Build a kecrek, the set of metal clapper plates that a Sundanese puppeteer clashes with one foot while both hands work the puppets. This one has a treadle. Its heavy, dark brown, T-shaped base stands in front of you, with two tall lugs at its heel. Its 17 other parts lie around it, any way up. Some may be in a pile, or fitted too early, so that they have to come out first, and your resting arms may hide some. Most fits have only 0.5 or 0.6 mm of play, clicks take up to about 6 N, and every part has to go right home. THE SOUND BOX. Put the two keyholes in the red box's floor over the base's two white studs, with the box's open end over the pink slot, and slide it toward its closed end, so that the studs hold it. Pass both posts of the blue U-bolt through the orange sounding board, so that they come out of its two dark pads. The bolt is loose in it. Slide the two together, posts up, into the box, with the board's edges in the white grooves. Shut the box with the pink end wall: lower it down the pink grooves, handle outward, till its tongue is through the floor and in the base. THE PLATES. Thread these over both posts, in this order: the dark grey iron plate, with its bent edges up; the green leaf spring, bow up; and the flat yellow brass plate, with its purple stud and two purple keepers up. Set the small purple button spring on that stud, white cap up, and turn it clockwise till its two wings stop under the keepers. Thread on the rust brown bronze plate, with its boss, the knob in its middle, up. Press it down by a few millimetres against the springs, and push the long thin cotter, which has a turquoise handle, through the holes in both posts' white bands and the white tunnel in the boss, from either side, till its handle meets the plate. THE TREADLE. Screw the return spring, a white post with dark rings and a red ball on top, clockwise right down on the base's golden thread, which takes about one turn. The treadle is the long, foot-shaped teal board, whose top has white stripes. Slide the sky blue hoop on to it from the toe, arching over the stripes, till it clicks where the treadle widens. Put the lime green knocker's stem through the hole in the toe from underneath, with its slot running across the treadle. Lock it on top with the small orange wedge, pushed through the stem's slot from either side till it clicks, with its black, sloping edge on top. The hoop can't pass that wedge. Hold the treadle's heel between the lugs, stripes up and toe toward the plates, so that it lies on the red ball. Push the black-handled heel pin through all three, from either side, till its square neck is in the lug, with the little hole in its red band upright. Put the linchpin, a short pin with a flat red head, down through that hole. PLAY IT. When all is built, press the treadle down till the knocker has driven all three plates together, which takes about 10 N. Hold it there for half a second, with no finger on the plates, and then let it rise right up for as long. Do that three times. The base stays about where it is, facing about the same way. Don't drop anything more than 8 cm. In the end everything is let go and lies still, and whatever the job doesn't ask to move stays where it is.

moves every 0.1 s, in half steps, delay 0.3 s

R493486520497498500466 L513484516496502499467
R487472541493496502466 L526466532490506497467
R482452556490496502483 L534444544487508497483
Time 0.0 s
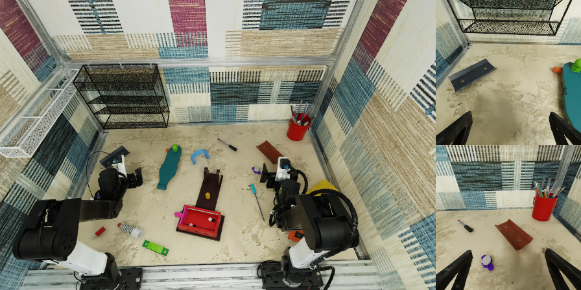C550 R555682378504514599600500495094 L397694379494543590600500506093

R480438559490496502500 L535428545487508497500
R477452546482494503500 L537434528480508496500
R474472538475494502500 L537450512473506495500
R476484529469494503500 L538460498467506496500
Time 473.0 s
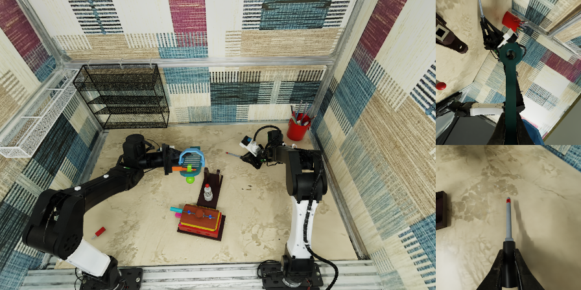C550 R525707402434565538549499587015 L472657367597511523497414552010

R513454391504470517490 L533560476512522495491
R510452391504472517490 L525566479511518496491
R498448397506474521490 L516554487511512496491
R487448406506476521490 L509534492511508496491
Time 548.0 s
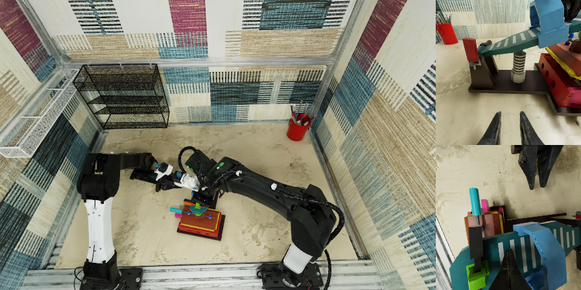C550 R477679340466592517531494595000 L457702366595524480480500402023

R511524481489498491500
R509524479489498491500
R511524481489498491500
R511524481489498491500
R511524481489498491500
R509524479489498491500
R512524479489498491500
R511524481489496491500
R509524479489496491500
R509524479489496491500
R513514485489498491500
R515502492489498491500
R515492494489498491500
R517482498489498491500
R517478501491496492500
R517472504492496494500
R513460506495496496500
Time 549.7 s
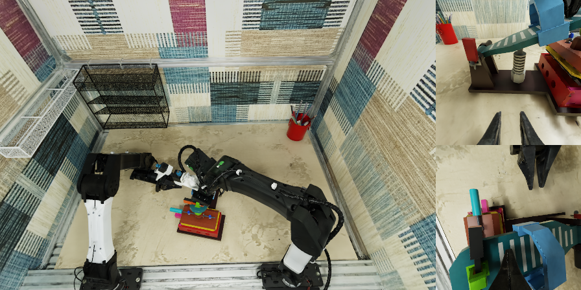C550 R477678340466593517532494595000 L457702366595524480480500402023

R509446511
R505452512
R504464511
R501478511
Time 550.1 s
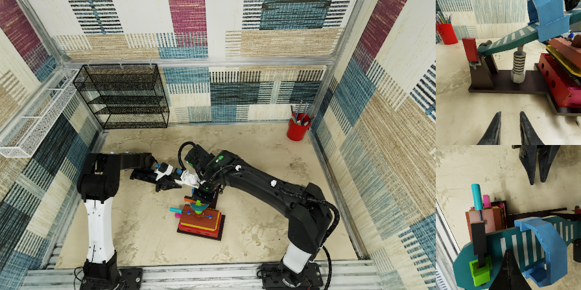C550 R479675340470595513531497595000 L457702366595524480480500402023

R498478514
R497478516505498504500
R497478516505498504500
R496480515505498504500
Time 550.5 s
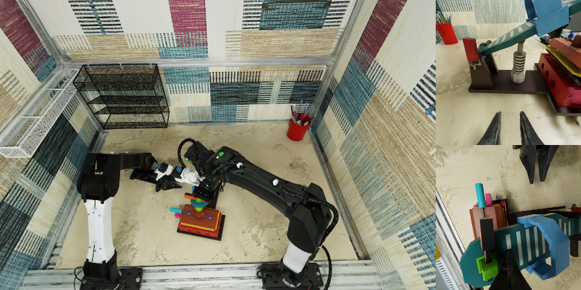C550 R480673339471595511531498595000 L457702366595524480480500402023

R496484515506500505500
R494488513506500505500
R495492509505500504500
R494492508
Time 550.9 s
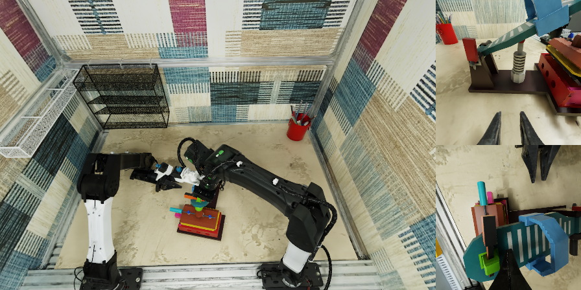C550 R480672339472595510530499595000 L457702366595524480480500402023

R495492506
R495510503
R494526498
R496538492
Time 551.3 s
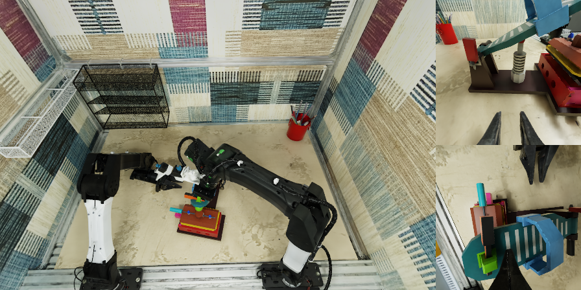C550 R480671339471595511529498596000 L457702366595524480480500402023

R502544486
R502528488
R503526484
R505526481
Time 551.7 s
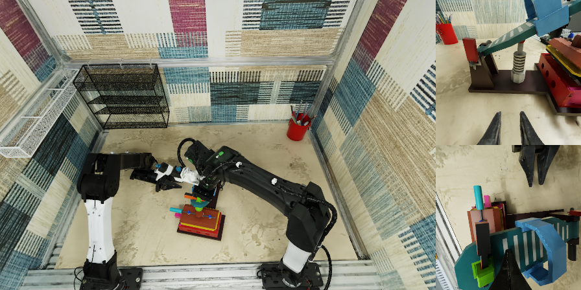C550 R479674341469594512529497596000 L457702366595524480480500402023

R506530477
R508524478
R508524478497502495500
R509528476495502496500
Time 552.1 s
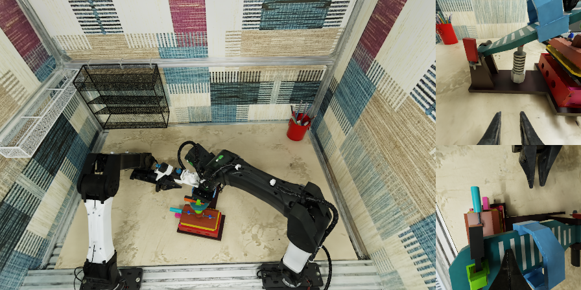C550 R478677341468594513529496596000 L457702366595524480480500402023

R509534474494502495500
R510536472494502495500
R510536472494502492500
R510534472492502491500
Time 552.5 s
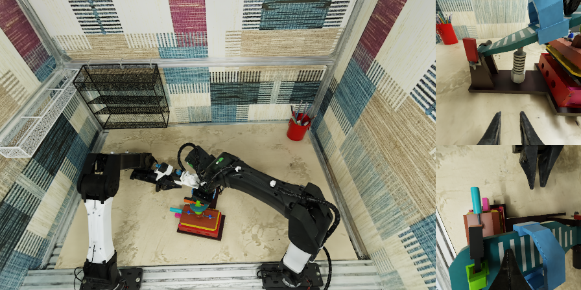C550 R477678340467593515529495596000 L457702366595524480480500402023

R512532473492502491500
R512532473491500489500
R513532472489500491500
R513532472489500491500
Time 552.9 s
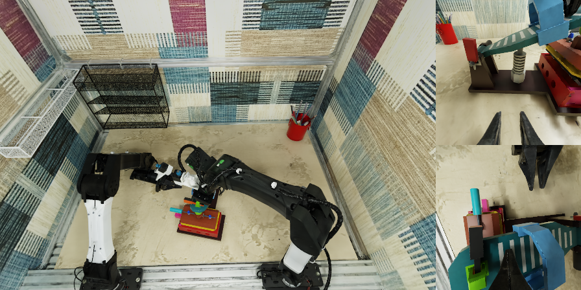C550 R477678340466593516530494595000 L457702366595524480480500402023

R515530473489500491500
R511522478491500492500
R512518479491500492500
R512518479491500492500
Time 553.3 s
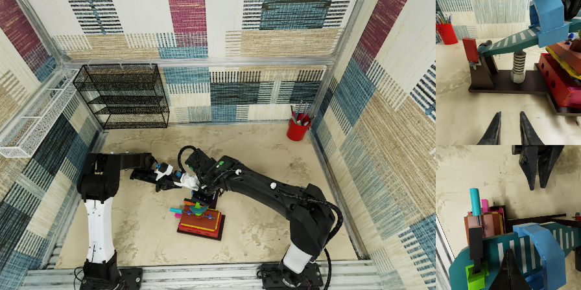C550 R477679340466592517530494595000 L457702366595524480480500402023

R512518479491498492500
R512518479491498492500
R512518479491498492500
R511518481491498492500
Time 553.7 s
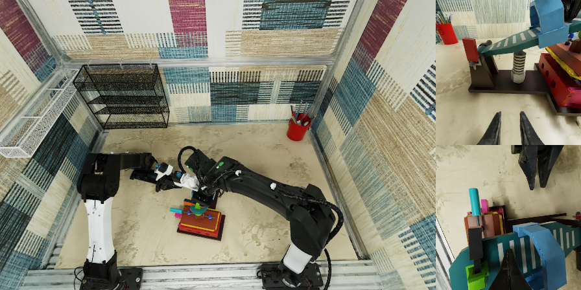C550 R477679340466592517531494595000 L457702366595524480480500402023

R512518479491498492500
R512518479491498492500
R512518479491498492500
R512518479491498492500
R512518479489498491500
R511518481489498491500
R512518479489498491500
R512518479489498491500
R512518479489498491500
R514506486489498491500
R516494493489498491500
R518484497489498491500
R518478500489498491500
R517470501490498494500
R515456507493496496500
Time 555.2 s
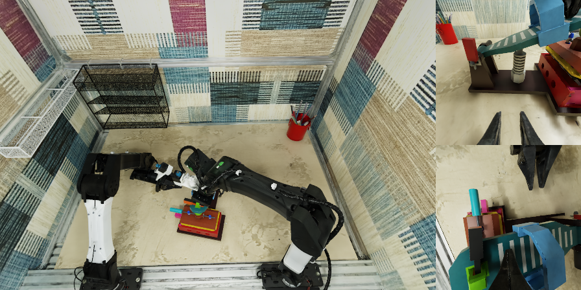C550 R477679340466592518531493595000 L457702366595524480480500402023

R509432511
R505412509
R517396514505502507500
R532388521509508511500
